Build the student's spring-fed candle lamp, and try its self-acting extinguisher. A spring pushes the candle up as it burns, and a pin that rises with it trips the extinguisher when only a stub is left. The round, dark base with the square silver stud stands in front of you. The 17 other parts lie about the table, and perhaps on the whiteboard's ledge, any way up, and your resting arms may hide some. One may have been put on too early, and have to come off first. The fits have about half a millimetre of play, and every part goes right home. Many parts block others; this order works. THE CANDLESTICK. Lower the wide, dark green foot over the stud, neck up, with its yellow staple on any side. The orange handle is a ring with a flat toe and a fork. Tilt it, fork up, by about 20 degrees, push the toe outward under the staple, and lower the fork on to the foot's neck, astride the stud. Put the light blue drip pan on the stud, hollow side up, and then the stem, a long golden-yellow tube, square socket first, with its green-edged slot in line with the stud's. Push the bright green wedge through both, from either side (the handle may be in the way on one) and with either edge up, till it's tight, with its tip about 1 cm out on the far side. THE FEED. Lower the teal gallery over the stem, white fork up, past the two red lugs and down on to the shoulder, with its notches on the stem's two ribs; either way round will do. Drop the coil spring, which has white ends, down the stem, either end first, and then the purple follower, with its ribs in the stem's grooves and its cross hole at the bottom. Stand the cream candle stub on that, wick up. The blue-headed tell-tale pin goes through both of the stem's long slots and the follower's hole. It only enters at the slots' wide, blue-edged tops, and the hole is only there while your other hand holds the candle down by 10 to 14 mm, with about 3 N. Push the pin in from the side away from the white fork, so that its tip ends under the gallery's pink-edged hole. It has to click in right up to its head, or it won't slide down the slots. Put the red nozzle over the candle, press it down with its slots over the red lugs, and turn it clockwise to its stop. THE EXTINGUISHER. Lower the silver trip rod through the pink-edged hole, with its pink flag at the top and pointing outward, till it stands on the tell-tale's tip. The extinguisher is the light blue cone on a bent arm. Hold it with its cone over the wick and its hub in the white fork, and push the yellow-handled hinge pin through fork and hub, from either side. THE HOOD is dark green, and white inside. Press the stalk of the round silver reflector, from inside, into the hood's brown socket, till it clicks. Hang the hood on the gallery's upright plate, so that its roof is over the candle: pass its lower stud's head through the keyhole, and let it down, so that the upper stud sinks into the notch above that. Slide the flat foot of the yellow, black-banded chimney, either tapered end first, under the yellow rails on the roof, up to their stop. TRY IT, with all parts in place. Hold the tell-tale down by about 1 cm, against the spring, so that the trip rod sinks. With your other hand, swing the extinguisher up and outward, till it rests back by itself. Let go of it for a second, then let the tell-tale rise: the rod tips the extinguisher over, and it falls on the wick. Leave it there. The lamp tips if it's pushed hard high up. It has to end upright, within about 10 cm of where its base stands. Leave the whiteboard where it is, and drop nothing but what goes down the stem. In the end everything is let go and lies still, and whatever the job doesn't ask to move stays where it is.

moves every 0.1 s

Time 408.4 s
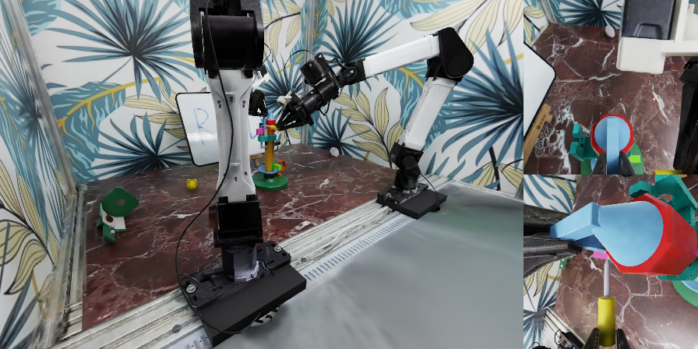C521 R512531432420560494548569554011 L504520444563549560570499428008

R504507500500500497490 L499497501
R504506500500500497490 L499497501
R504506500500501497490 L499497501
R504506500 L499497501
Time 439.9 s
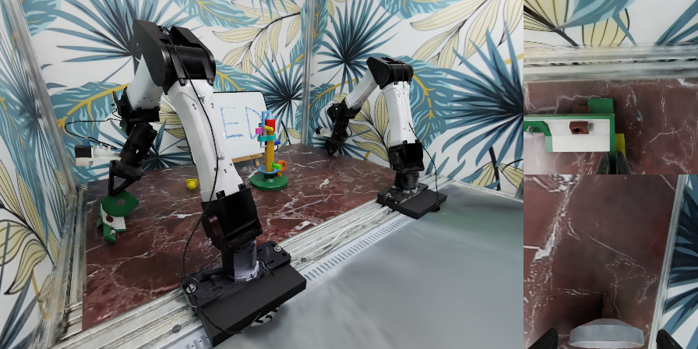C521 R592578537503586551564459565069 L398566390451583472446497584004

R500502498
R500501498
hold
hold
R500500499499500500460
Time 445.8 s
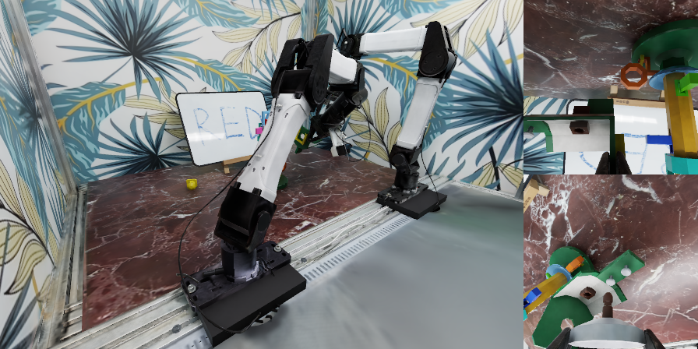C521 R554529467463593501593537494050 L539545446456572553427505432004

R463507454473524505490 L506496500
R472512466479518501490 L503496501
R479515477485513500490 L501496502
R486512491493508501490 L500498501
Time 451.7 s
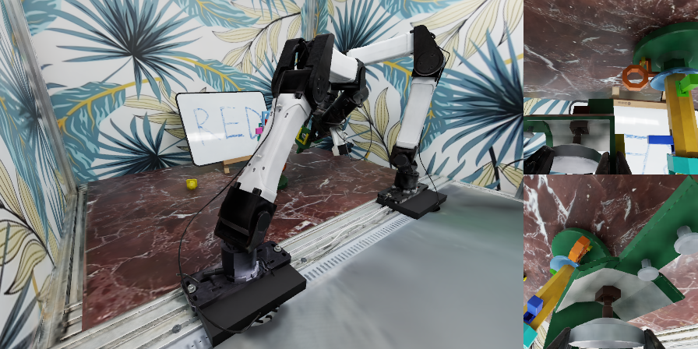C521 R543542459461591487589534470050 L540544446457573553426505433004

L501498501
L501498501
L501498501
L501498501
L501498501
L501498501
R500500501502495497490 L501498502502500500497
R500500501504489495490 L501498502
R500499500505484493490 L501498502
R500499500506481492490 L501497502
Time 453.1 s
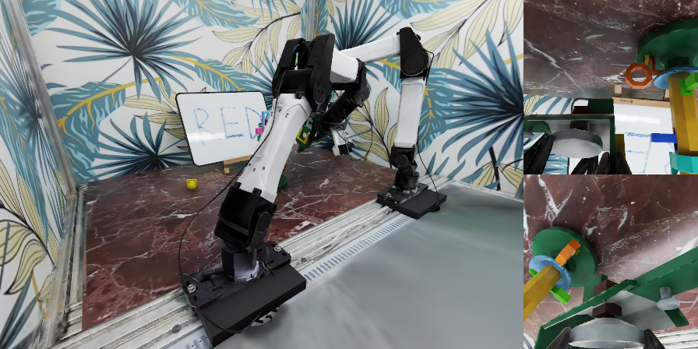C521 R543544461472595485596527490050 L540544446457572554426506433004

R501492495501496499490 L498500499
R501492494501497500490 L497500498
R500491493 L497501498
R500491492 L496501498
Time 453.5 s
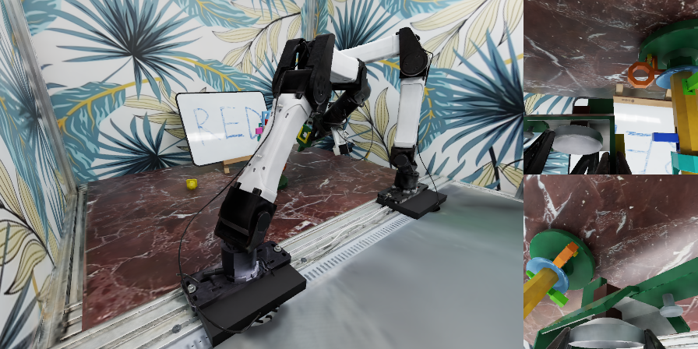C521 R543545461473595486596526492050 L541543447457572555426507433004

R500491493 L496501498
R500492494 L497502497
R500493494 L497502498
R500494495 L498503497
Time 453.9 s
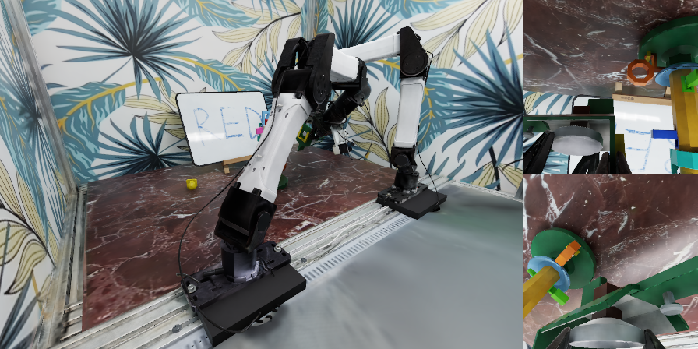C521 R543544461474596487596526494050 L540543447457571555426507433004

R501496495 L499504498
R501496496 L500504498
R501497496 L500505498
R501497496 L501505498
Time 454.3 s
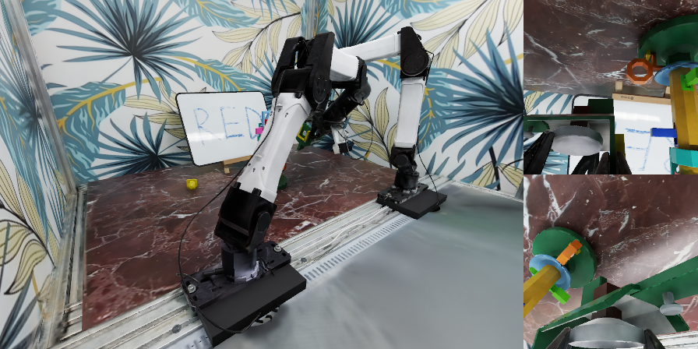C521 R543543461473596487596526494050 L540542446457571555426507433004

R501498496 L501506498
R501499496 L501506499
R500499497 L501507499
R500499497 L501506499
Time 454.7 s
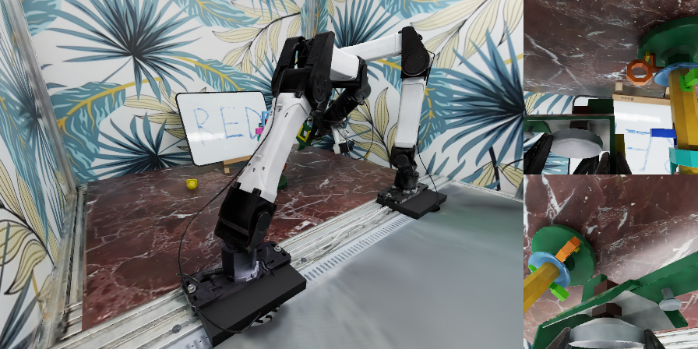C521 R543542460473595486596526494050 L541542446457572555426507433004

L500506500
R498502502 L500503501
R497503505 L500502502
R497504505 L500501502
R498504504 L500502502
R498504504 L500501502
R498503504 L500501502
R498503504 L500501502
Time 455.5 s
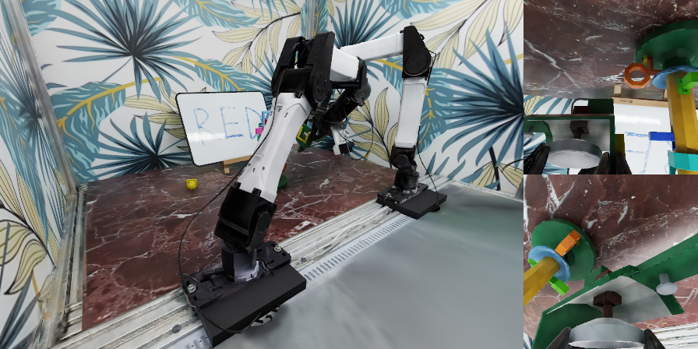C521 R544542459473595485596527494050 L540543445457573554426506433004

R499503504 L501501502
R499503503 L501501501
R499503503
R499502503
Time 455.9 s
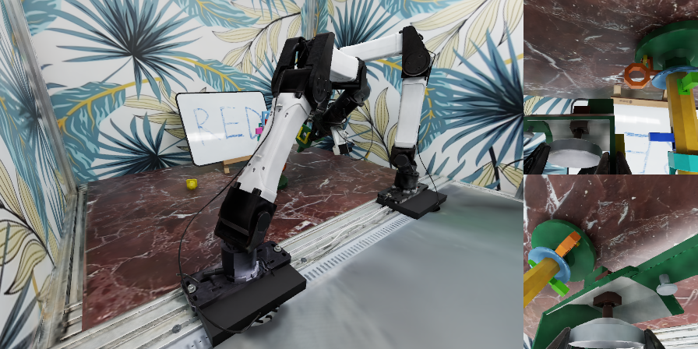C521 R543542459473595485596526494050 L540543446457573554426506433004

R499501502
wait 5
R500501502498500500490
R500502503497500500490
R499504507499501500490 L500498502502499500497
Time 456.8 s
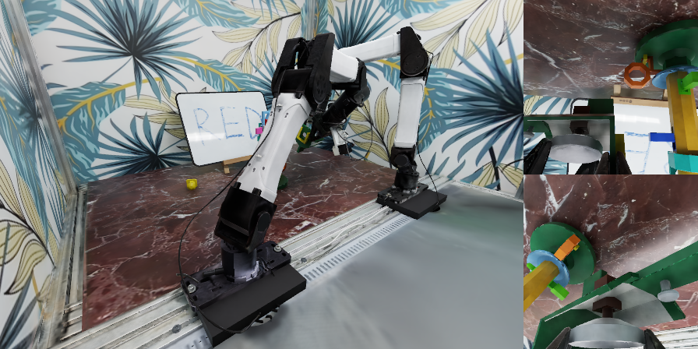C521 R543543460474595485596526493050 L540544446457572554426506433004

R498503509501500501490 L500496504504499501497
R497503513504500501490 L499492506506498501497
R496504516506500501490 L498489508508498501497
R495506518507500501490 L498488508508497501497
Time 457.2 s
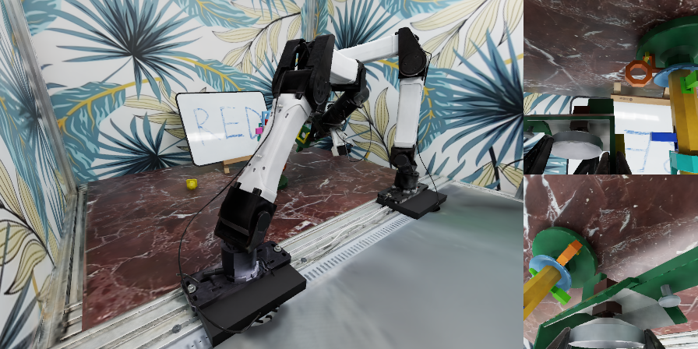C521 R542544461473595486596526493050 L540544447455571555427506432004

R495507519508500501490 L498487508508497500497
R497507517507500501490 L499487507508498500497
R498508516506500500490 L500487505507498500497
R500508514505500499490 L502487503507499500497
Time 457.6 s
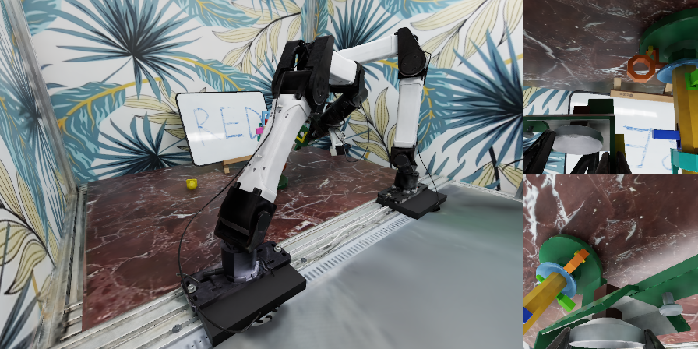C521 R541544463471595489596528494050 L539544449454569556428508432004

R501507512504500499490 L502488502506499500497
R502506507502500499490 L503490499504500499497
R503506504500500499490 L503492497502500499497
R504505501498500498490 L503493496501501499497
R504505498497500498490 L503495495500501499497
R505505496496500498490 L504496493498501498497
R506504493495500498490 L504498492497502498497
R507504491493499498490 L504499490496502498497
R507504491494499498490 L504499491496502498497
R507503492494499498490 L504499491496502498497
R506503493495499498490 L504498492496502498497
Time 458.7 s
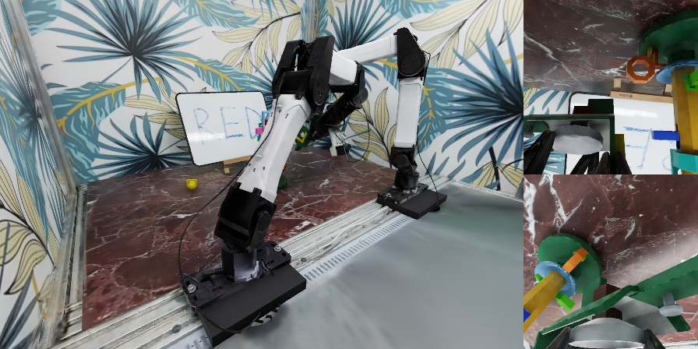C521 R541545463471595488596528494050 L539544449454569556427507432004

R506503492495499498490 L504498492497502498497
R506502493495499498490 L504498492497502498497
R506502493496499499490 L503497493497502498497
R505501494496500499490 L503497494498501498497
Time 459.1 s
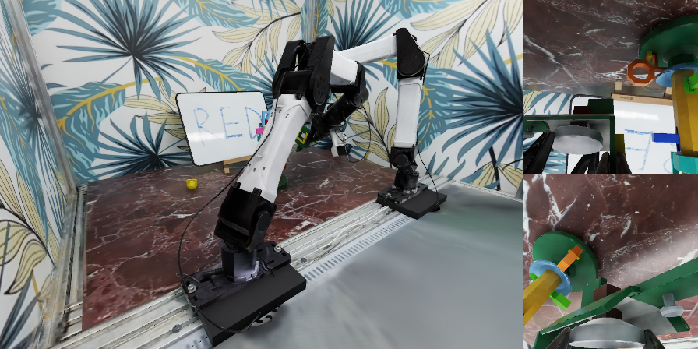C521 R542545462473595486596526494050 L540544448455570555427507432004

R503500495497500500490 L501496495
R501499497 L500495497
L499496499
L499496501
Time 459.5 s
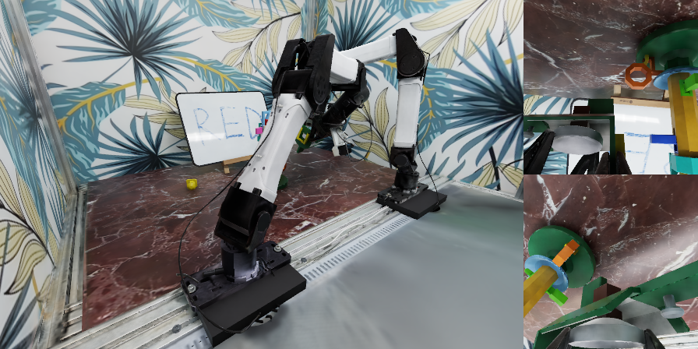C521 R542546461473595483596526494050 L540544446456572554426506433004

L499496501
L499497501
L499497501
L499497501
L499498501
L499498501
L499497501
L499498501
L499497501
L499498501
L499498501
L499498501
L499498501
L499498501
L499498501
hold
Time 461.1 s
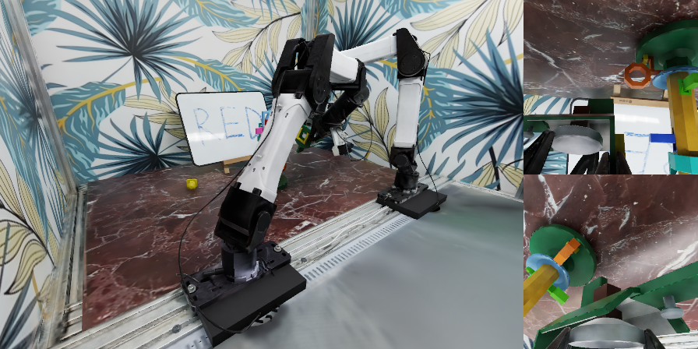C521 R542545461473595483596526494050 L540544446457572554426506433004

R500500501500500500514 L500499501
R500500500500500500509
R501496500500500500508
R503493499
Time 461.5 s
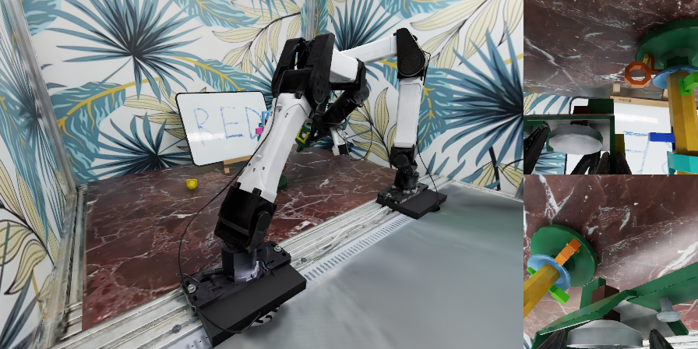C521 R542545461472595483596527493058 L540543446456572554427507432004

R506484501
R508476502
R507473501
R507477499 L501504499
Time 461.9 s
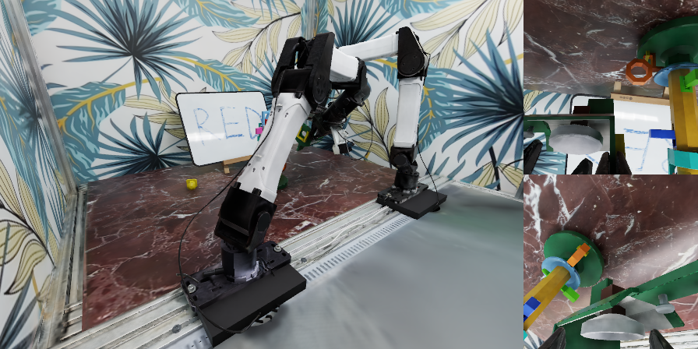C521 R542540464469594486595530491058 L540543446456571555427508432004

R508486494498497497500 L504508500498502498497
R508493492498496497500 L507511500498502496497
R507496491498496497500 L515519495498503490497
R505497492498497497500 L522525490496505485497
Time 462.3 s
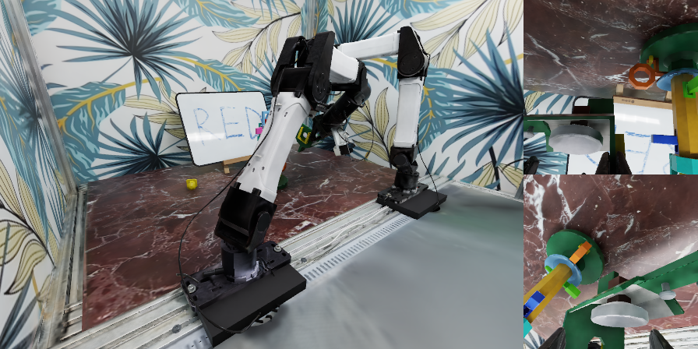C521 R543538465469594486595530492058 L541544446458571556427510433004

R505497492498497497500 L529522479494507479497
R505497492498497497500 L534516474493508474497
R503497494499497498500 L529502466493508475497
R502498496 L523491461493508477497
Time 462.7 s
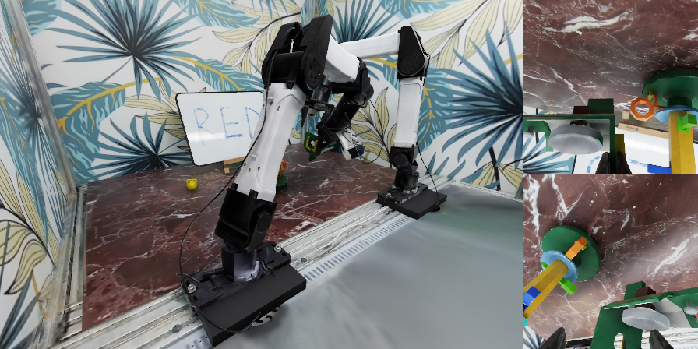C521 R544537463471595484596528493058 L547547436477581554425520438004

R501500498 L509483461495506485497
L499480462497504492497
L487479467501501502497
L477480469503500510497
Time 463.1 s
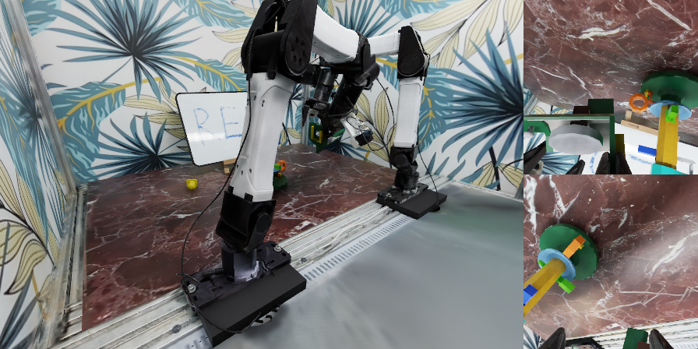C521 R545537463472595484596527493058 L547536425486581557423528442004

L468478473507498516497
L462475477509497519497
L463472482512495517497
L466471485513494514497
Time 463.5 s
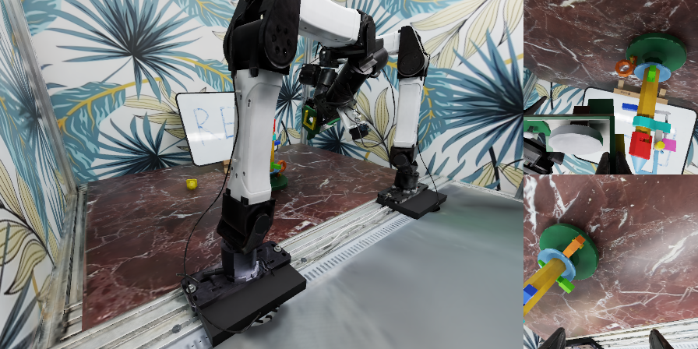C521 R545537463472595484596527493058 L539526418477573565420524444004

L475476491515491505497
L483480497516488497497
L492487506516484485497
L500491513517481475497
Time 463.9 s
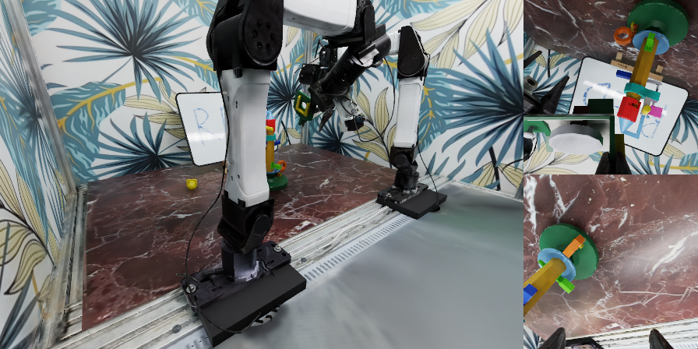C521 R545537463472595484596527494058 L533516416472561574428537442004

L505494518518479468497
L507494520518478463497
L507493522519478460497
L505491523519477458497
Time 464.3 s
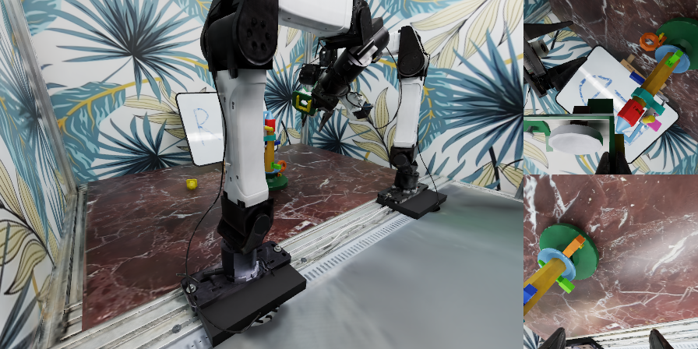C521 R545537463472595484596527494058 L536514420477557579456567440004

L505489523519478457497
L506488524519478456497
L505487523519479456497
L504486523519480455497
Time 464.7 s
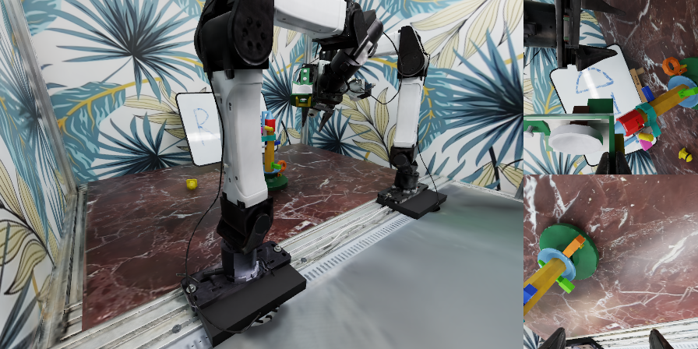C521 R545537463472595484596527494058 L537510425482551584498586448004

L503484522519481454497
L502482522519482454497
L502480522519483453497
L502480521519484452497
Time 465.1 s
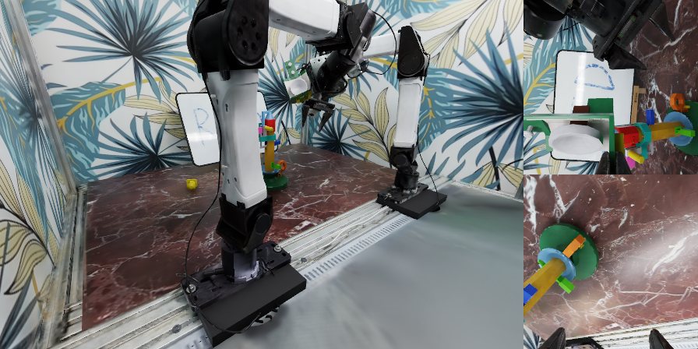C521 R545537463472595484596527494058 L537504429485542589541585467004

L501479520519485452497
L501478520519486452497
L500477519519487451497
L499476518519488451497
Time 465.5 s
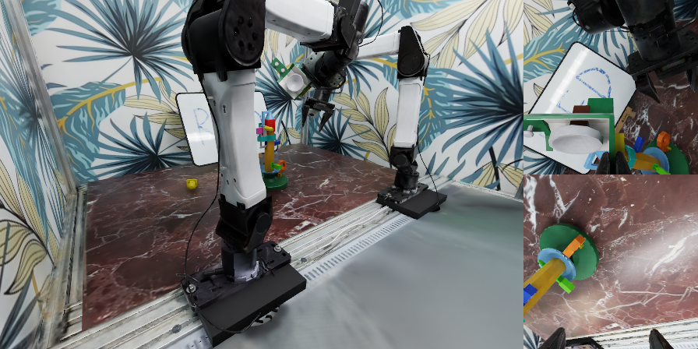C521 R545537463472595484596527494058 L537497434488532594577563489004

L497475516520490451497
L496474516520491451497
L495473514521492451497
L496472514521493451497
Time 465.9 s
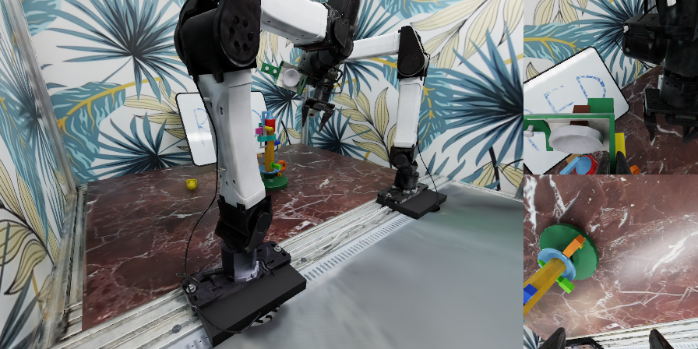C521 R545537463472595484596527494058 L534488436488520597597525507004

R497498498502497503500 L495472512521495451497
R494495497504494506500 L494472511521496451497
R488489493510485514500 L492471509522497451497
R484481491515477521500 L492470508523499452497
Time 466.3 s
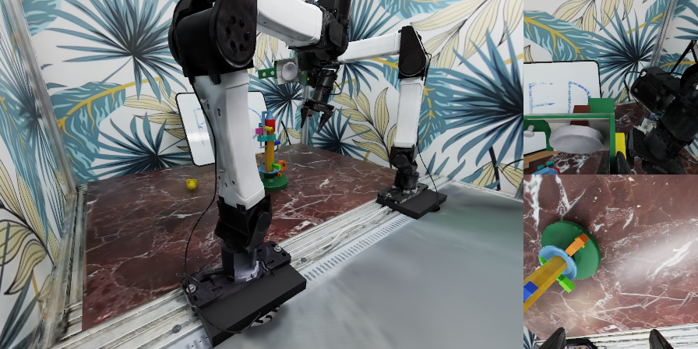C521 R543537462470594485595531501058 L530480438486507599596478515004

R480469485523469529500 L491470507523500452497
R475461481527463535500 L490470506523501453497
R477462479527464533500 L489470504524503453497
R480465481525467530500 L488471502525504454497
